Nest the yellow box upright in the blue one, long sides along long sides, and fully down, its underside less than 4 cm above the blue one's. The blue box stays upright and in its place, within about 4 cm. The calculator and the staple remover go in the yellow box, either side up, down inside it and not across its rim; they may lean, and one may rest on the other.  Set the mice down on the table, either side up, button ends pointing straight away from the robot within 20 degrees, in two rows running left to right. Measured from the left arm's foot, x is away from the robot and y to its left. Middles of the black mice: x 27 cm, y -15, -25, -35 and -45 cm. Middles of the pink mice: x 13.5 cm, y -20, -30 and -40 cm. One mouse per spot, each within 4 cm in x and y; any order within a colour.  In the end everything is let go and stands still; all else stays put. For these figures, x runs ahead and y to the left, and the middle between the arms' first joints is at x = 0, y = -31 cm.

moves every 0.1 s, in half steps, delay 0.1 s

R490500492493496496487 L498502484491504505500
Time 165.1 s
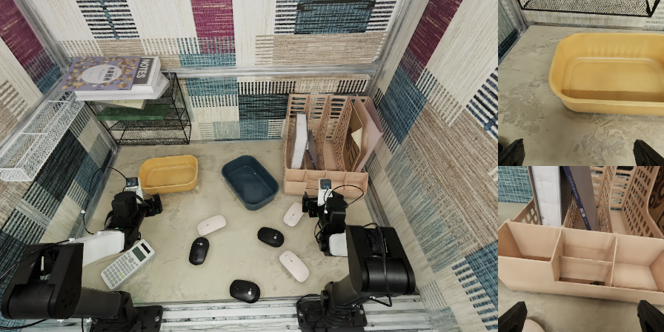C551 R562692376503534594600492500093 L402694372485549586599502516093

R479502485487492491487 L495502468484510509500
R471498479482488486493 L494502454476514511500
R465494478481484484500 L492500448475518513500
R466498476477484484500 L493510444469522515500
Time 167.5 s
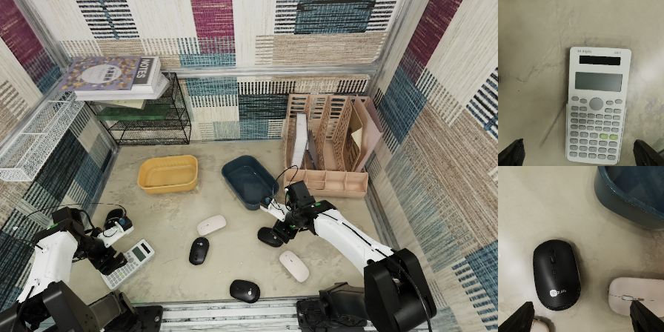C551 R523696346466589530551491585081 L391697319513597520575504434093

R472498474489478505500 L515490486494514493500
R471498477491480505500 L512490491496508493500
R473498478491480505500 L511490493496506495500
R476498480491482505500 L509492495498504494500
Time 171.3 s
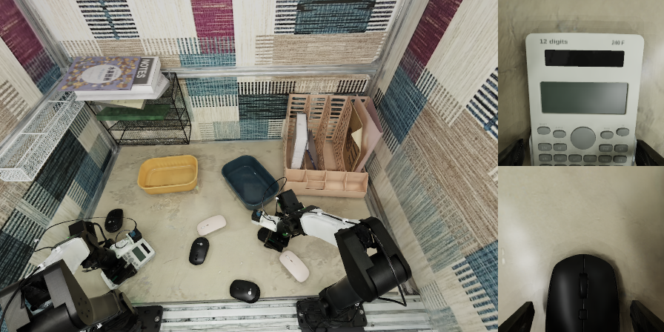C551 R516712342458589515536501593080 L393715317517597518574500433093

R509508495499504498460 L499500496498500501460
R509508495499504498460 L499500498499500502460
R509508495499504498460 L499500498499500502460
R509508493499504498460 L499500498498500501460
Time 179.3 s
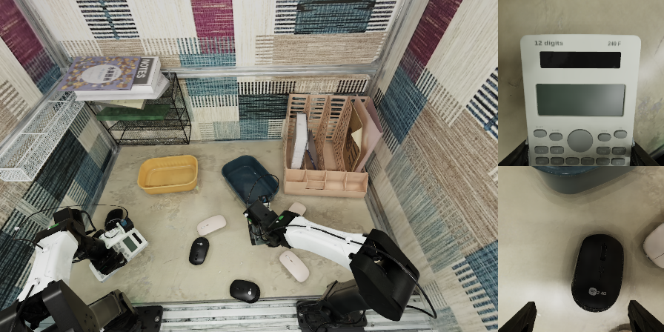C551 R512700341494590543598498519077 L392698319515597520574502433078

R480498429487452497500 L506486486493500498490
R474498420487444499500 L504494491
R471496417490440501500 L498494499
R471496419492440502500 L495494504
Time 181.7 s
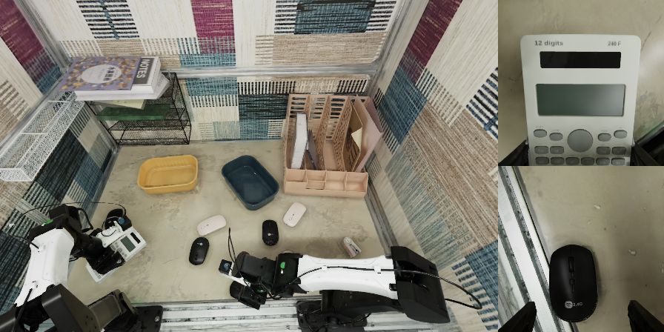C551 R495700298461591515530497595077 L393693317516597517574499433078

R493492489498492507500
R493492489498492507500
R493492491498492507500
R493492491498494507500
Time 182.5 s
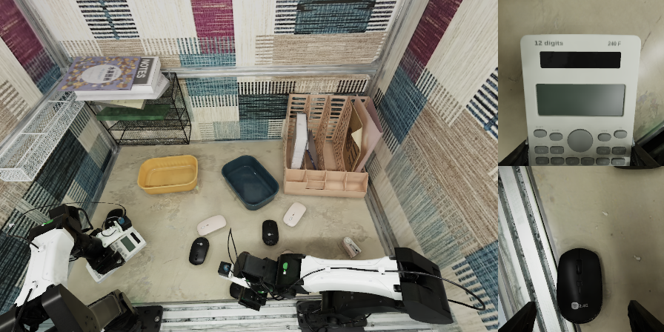C551 R494698297457590512526499597077 L393693317516597517574499433078

hold
hold
R500528500 L506500529502506501490
R499554498 L514498558504512501490
R499560498 L513498563505512503490
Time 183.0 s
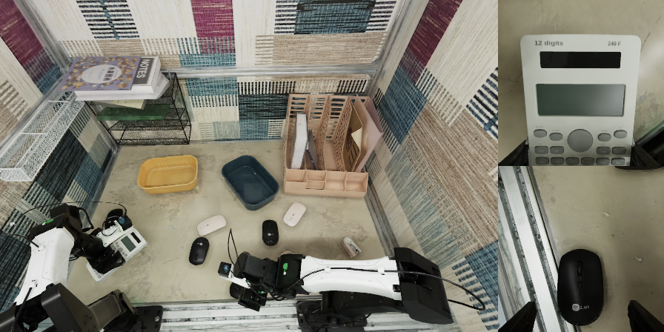C551 R494700297457590512526500597077 L394693318517597516573498431078

R496554499 L510496576509512504490
R484542502 L510494582512512505490
R482542503502500506500 L513494594512514505490
R486532502 L513494600512514505490
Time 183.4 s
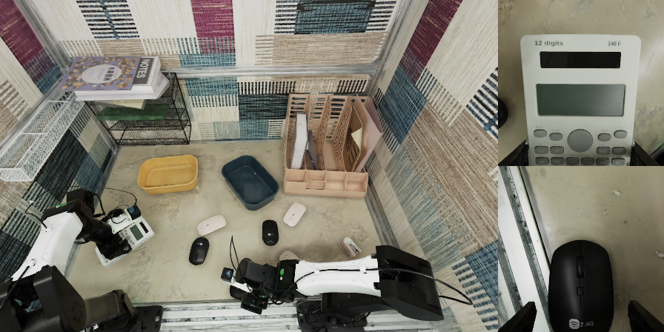C551 R495710296459591511525500597077 L397692329518597516565500424078

R487514504 L512494598512514505490
R485502504502500506500 L512494598512516505490
R490500503 L514494598514516505490
R496504501 L516496597514516505490
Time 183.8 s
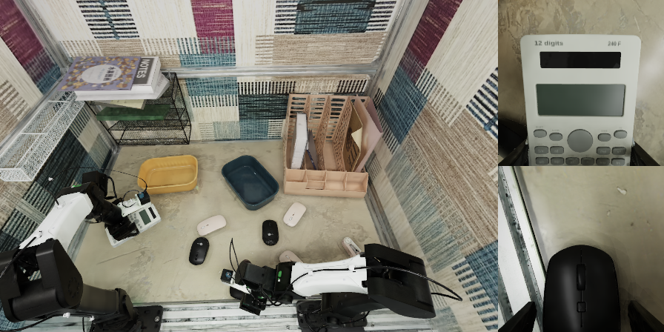C551 R494713296458590511525500597077 L399692344519597517557504418078

R500504500 L516496597512518505490
R500504500 L516496597512518505490
L516496597512520505490
L518496595512522505490
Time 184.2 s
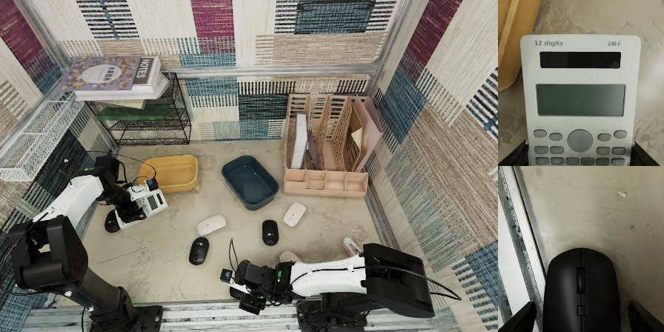C551 R494713296457590511525500597077 L402691359519596519550507414078

R500498500 L520496594512522505490
R500496500 L520496594512522505490
R498496501 L521498590512524505490
R500496500500500500460 L520498588509524504490
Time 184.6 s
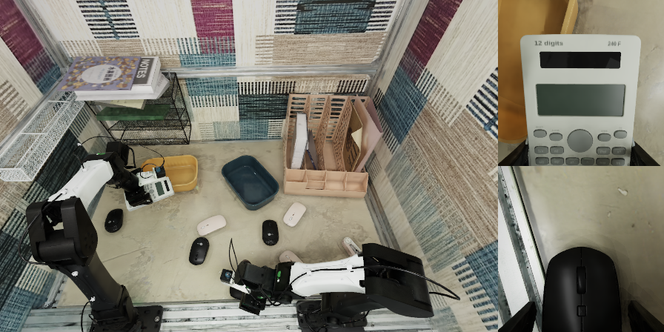C551 R494713296458590511525500597077 L405690374520595523541513410078

R500496500500500500460 L521500585507524504490
R500496500500500500460 L522502581507524504490
R498496501500500500460 L524504579505524505490
R498496501500500500460 L525504576505524505490
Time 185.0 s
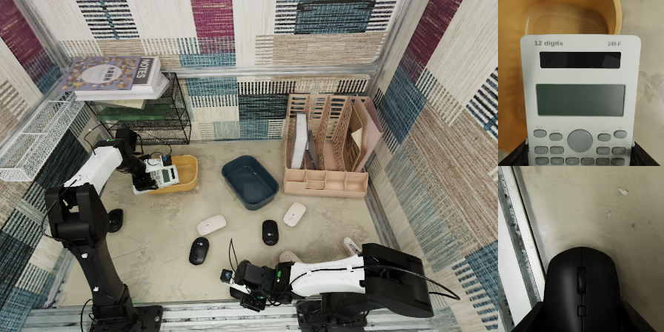C551 R494714296458590511525500597061 L407690390520595526531519407078

R498496501 L521506561503520503490
R498496501 L520520559503520503490
R498496501 L520532559499520504490
R498496501 L518532549501518502490
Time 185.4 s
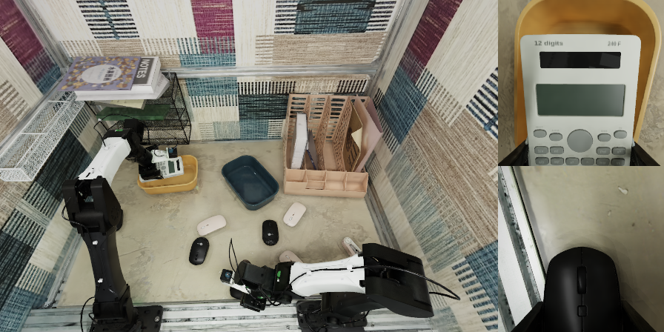C551 R494713296458590511525500597061 L410690402521594527522523405078

R498496501 L515558531494514502490
R498496501 L510578508490512501490
R496496501 L509584510490510501490
R496496501 L509584510492508500490
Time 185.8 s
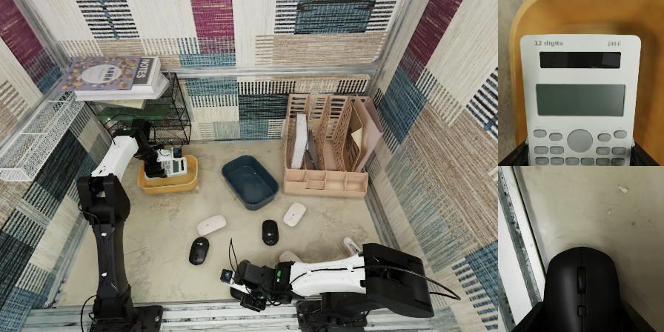C551 R494713296459590511525500597061 L411698407521595523516520403078

R496498501 L509580510494506500490
R496474501 L508560512
R498448501 L507548511500506500490
R498422501 L506536507
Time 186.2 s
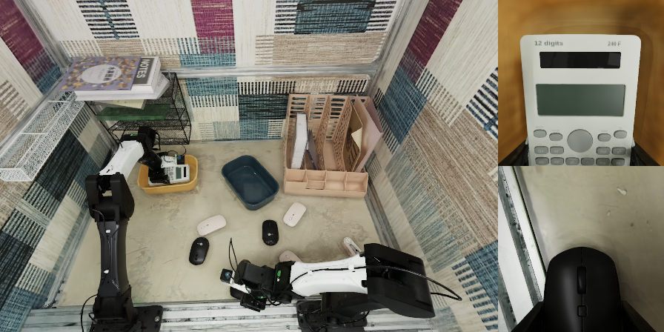C551 R494711296458590511525500597061 L411708407522596518515516402078

R504416499 L507532502
R515450496498500492490 L506526500
R523488494497500488490 L506520500500504500515
R527516493496500487490 L506520500500502500515
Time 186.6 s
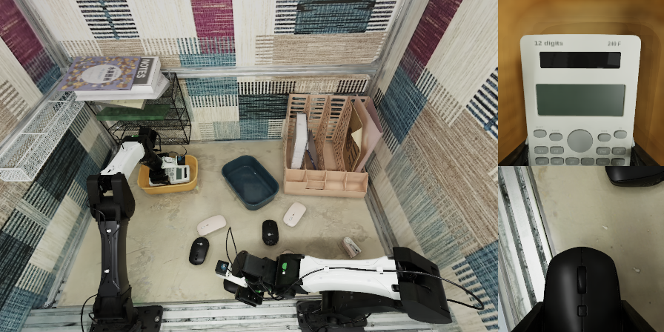C551 R491697297453587513526500597061 L411709408522596518514516402078

R519518495497500488490 L506520500500502500514
R511514495498500494490 L507520496
R509512495 L505514496
R505510496 L501508498
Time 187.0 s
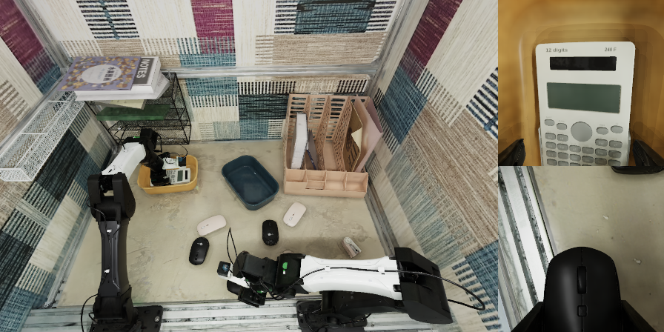C551 R493698297456589512525500597061 L412711408522596519513516402092

R505510496
R506510498
R506510498
R504506499
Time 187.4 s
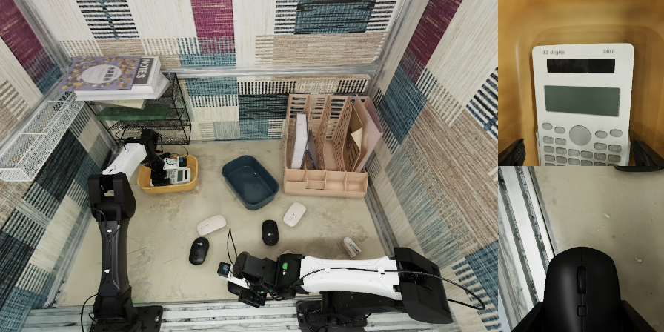C551 R493698296457589511525500597061 L412712408522596519513516402092

L499472498
L499444498
L500414500504500499500
L500398500508500500500
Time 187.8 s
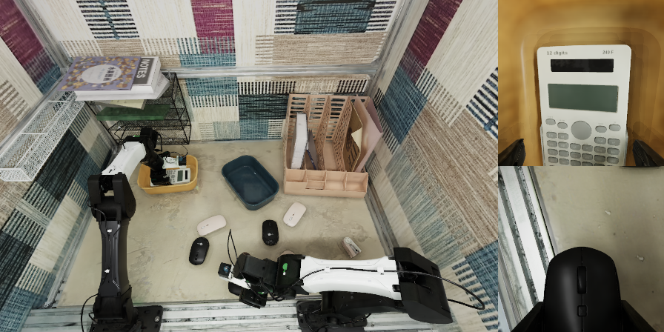C551 R494699296457590511525500597061 L412708409522596519513517402092

L499414490506498498500
L499404488512498499500
L500382492520498499500
L501364498527498499500
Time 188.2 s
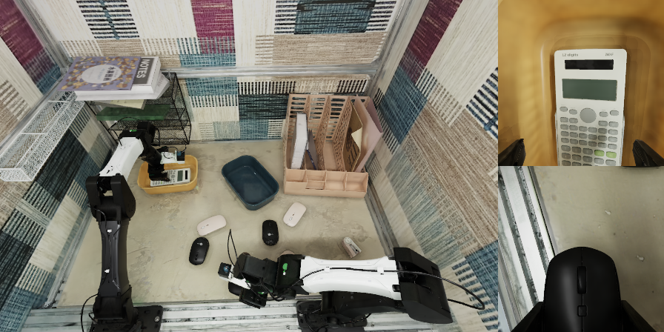C551 R494699296457590511525500597061 L412701409522595520513518402092

L511378503524482497460
L521410502516466498460
L529444500507452496463
L534462503505444496483
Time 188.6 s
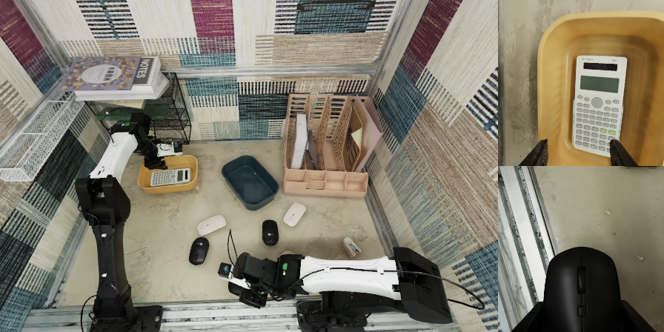C551 R494699296457590511525500597061 L414689409520593529520526405049

L531462506507440496491
L524452510512436497500
L519442516517434495500
L517442516519434495500
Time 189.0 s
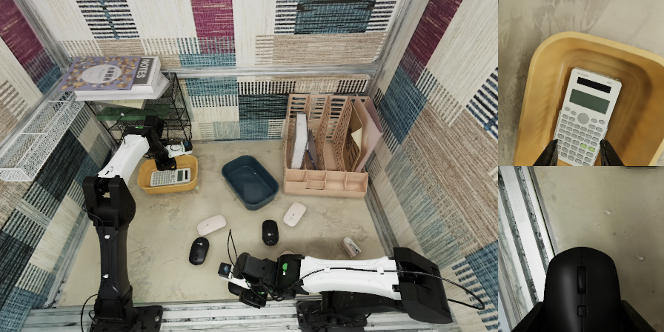C551 R494699296457590511525500597061 L421691407513595530542522412036

L519444516521434494500
L519448518521434494500
L521450517523434494500
L521450517525434491500
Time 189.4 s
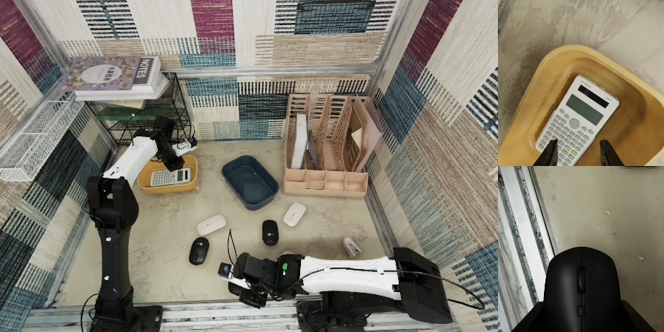C551 R494699296457590511525500597061 L427691408505594534564523427036

L519448516526434491500
L517444518528434490500
L518442520530434490500
L518442520530436490500
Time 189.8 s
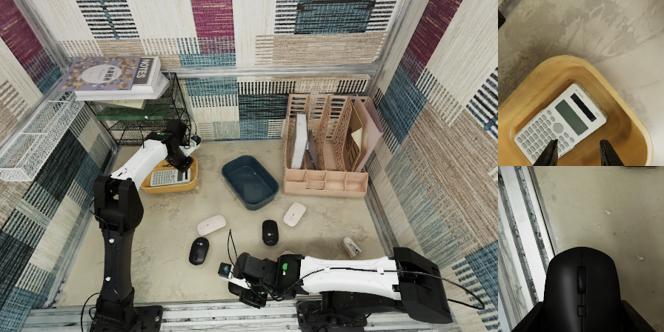C551 R494699296457590511525500597061 L433693408498592538581524447036

L519444518532436489500
L517446518532436489500
L515452517532438487500
L513454517532442489500
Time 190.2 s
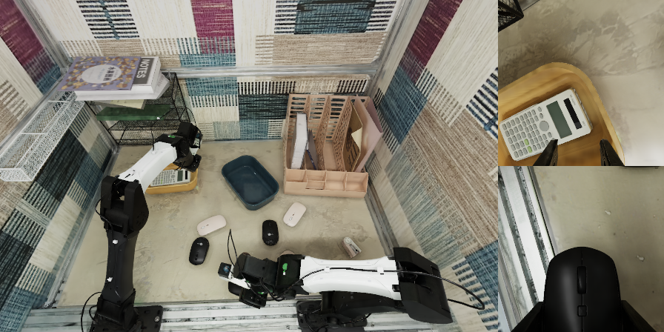C551 R494699296457590511525500597061 L439692408490590543593524472036

L505460517528450490500
L502466516527456493500
L500472515523462494500
L500478515523464494500
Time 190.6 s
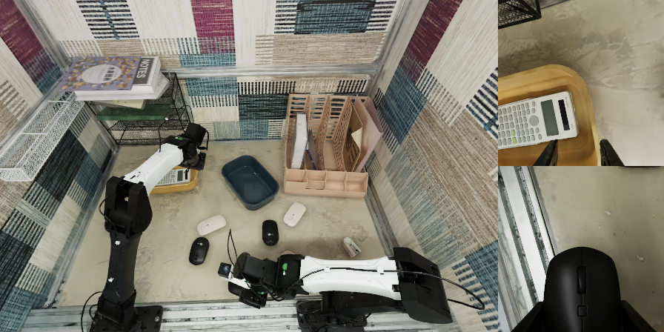C551 R494699296457590511525500597061 L442691409485586548597521492036

L502482514521468494500
L501484512520470497500
L497482511516478498500
L491482513515482500500
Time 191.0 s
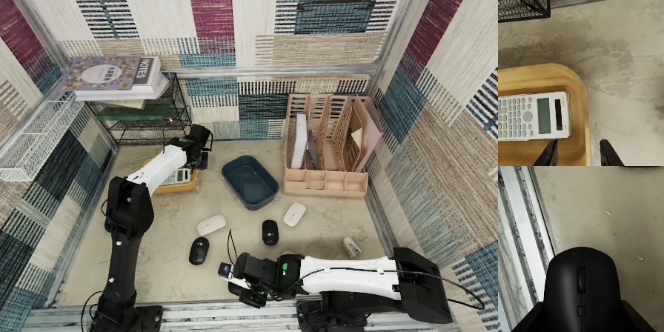C551 R494699296457590511525500597061 L444691410482584550598518504036

L489484511511486501500
L489486511511488503500
L489486511509490504500
L491486511509492504500
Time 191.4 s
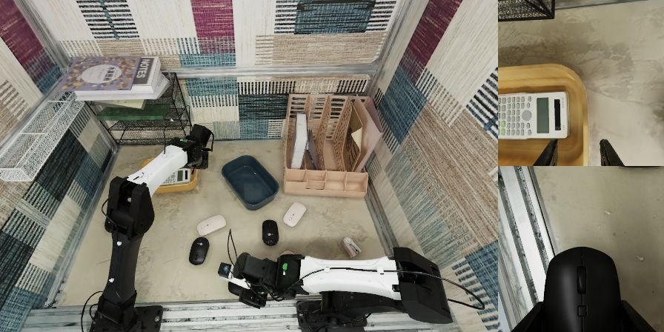C551 R494699296457590511525500597061 L444691410481584551598518508036

L492488508507494502500
L496490507506496500500
L497492505
L499494502
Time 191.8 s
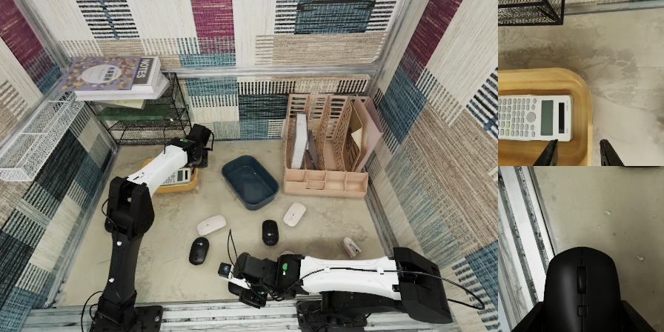C551 R494699296457590511525500597061 L443690411478582553598519511036

hold
hold
hold
hold
hold
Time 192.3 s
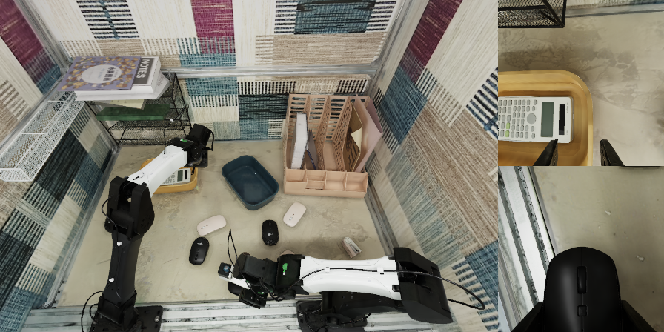C551 R494699296457590511525500597061 L443690411478581554598519512036

L499496498
L500496500
L500494500
L500492500
L502492499
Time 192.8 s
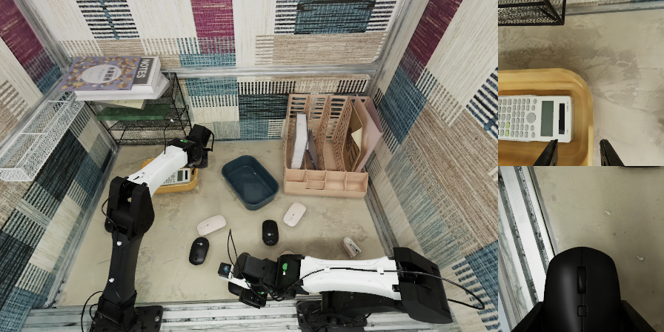C551 R494699296457590511525500597061 L443690411478582553597519512036

R500500521499516496490 L504522505
R498500544496532493490 L505552509
R497498542496530493490 L505550509
R498492554496538495490 L505562509
R503492557496544493490 L505574511
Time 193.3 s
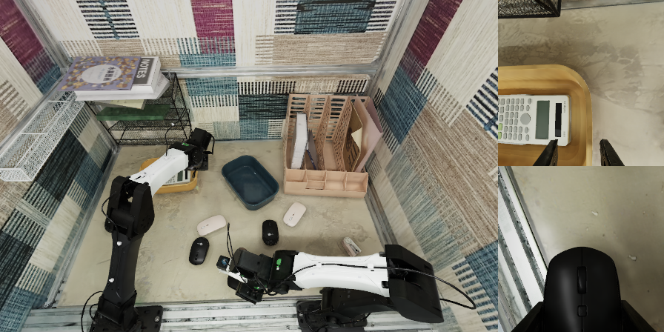C551 R492700300461591513535501594061 L443694411478581554598519512036

R506496567495552491490 L504572507
R508498573497558488490 L504560505
R509498572497558490490 L504540507
R512496573499558490490 L504532505
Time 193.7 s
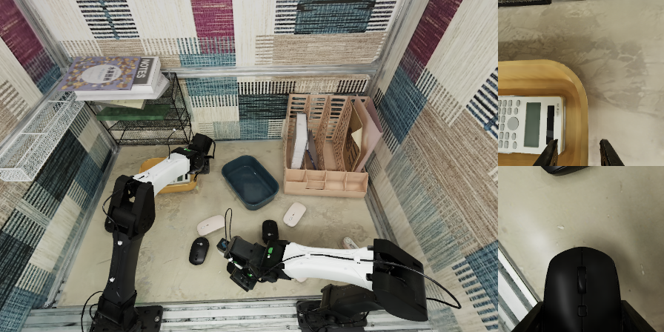C551 R491699310467593520556502583061 L443700412478581555598518512036

R512496575500560492490 L502532501
R512496573502560493490 L502532499
R514496573504560493490 L501532498494500502500
R516498572505560495490 L499528498494500502500
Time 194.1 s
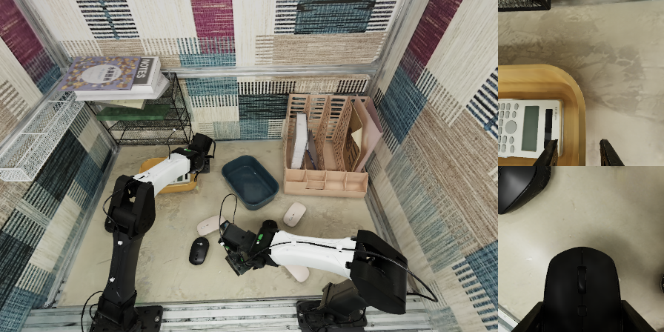C551 R490699320476593527577501564061 L443700413479580556598517513036

R516496574507562494490 L499522498
R517496576507562496490 L499508498
R517496576509562495490 L502500499500500500464
R519496576510562497490 L502498499500500500464
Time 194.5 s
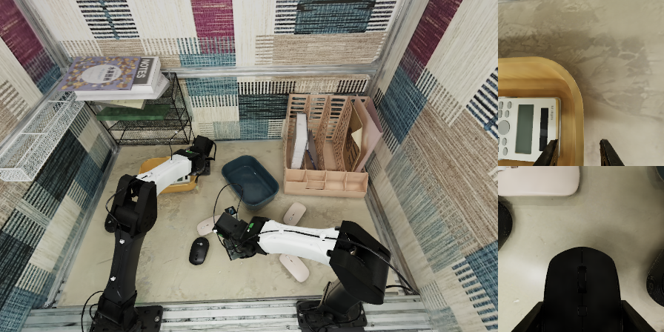C551 R490699331485593534592500540061 L443704412478581554598518512025

R520516573512562497490 L500498500500500500486
R522534573514560498490 L500498500500500500495
R523556554512544497490 L500498500500500500495
R516566537510530497490 L500500500500500500495
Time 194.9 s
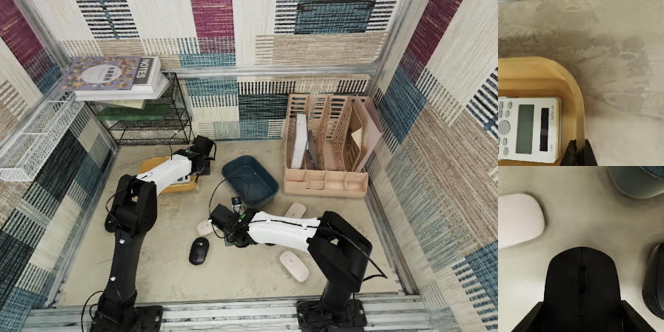C551 R490702340494592539599500516061 L443704412478581554598518512006

R513554523510518499490
R514548515508512498490
R516528512507508496490
R514512513505506496490
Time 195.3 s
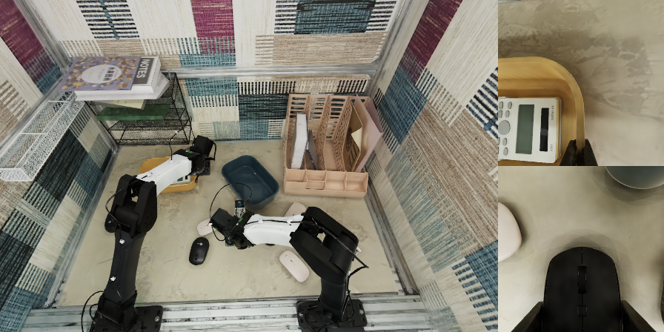C551 R490712343497591542600500506061 L443704412478581554598518512006

R516506512505506495517 L500484500
R519506509505506495517 L500468500
R521506507504506493515 L500438500
R522508506502506491500 L500410500
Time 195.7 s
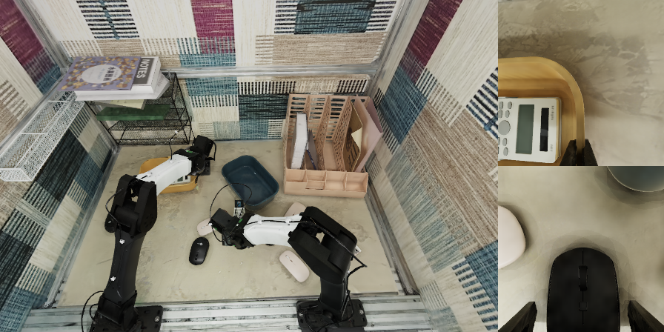C551 R489712344496590543600502505076 L443703412478582553598518512006

R522508504500504492500 L497412505
R519508501500502492500 L497402505
R515508496498502494500 L494398500
R509474493 L493390498
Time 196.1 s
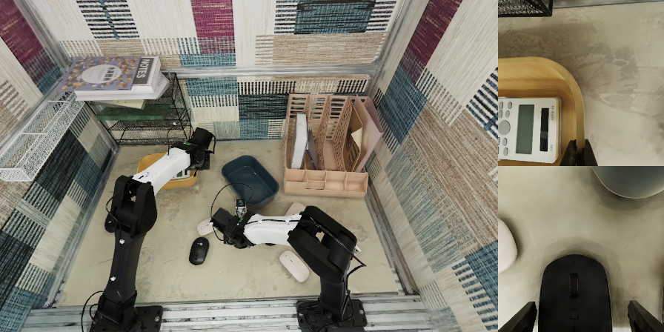C551 R491712345499589545600500503077 L444694412479583552598517512006

R505440495 L494392500
R512412491495494497500 L490430494
R516388489496490501500 L489466491498500507495
R515402488496490501500 L489492491496500507495
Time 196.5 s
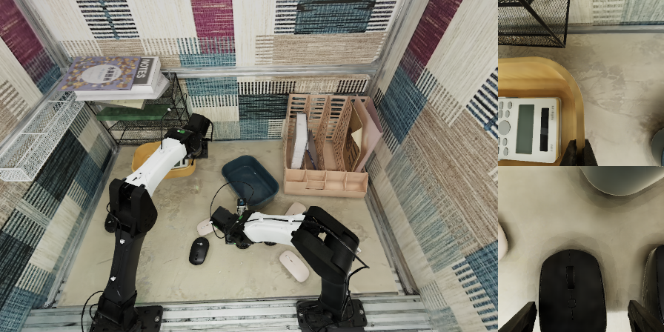C551 R494708344503590543600496503077 L445680414481581555598515512006

R534432474487482497500 L490494494498500507495
R552460457479474491500 L494486500
R550474457477474492500 L494480502
R556482447475468492500 L495478504
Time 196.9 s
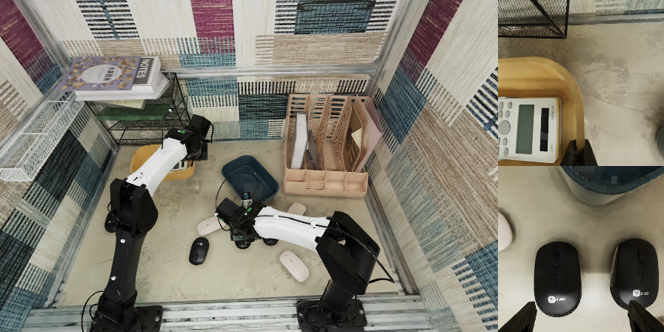C551 R500698342503592539599493508077 L444682412479583552598517512006

R557490445474464495500 L495478504
R550496449476468496500 L495478504
R550496447477466498500 L495482504
R549496445475462499500 L497486503
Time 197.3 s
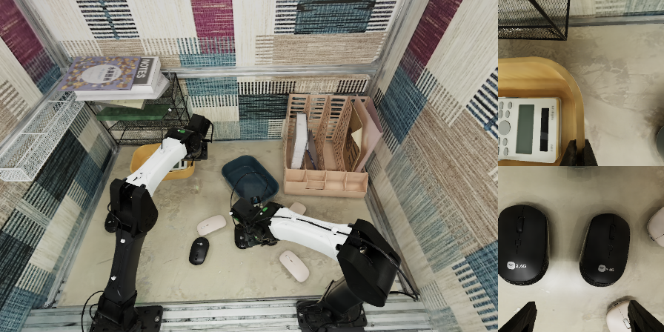C551 R510698336505595530597489520077 L444681412479583553598517512006

R543498451477466500500 L496488501
R548496449475464501500 L498490501
R550498447473462501500 L500492500
R543498451476466503500 L500494500
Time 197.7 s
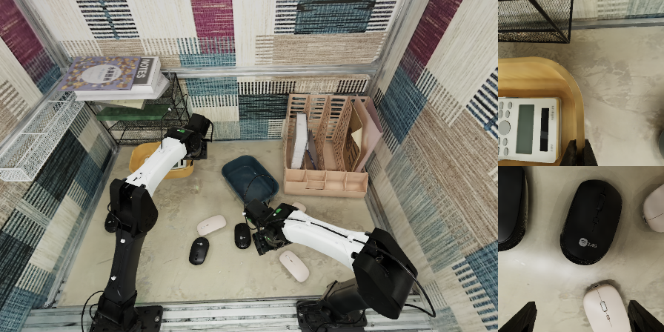C551 R519699330505598520593489534077 L443680413478582553598519512006

R541498452476466504500 L502494499
R533498454479466506500 L502494499
R533498456479468506500 L502494499
R522496461483472507500 L502494499
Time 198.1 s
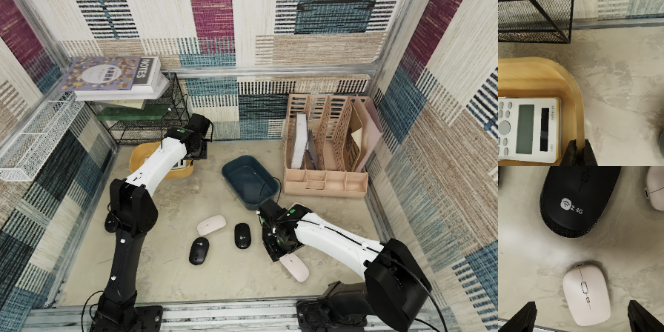C551 R526700326504599512589491544077 L443680413478582553597519512006

R516496467486476508500 L500494500
R512496470488478508500 L500494500
R511496472488482508500 L502494499
R508494475490484509500 L502494499
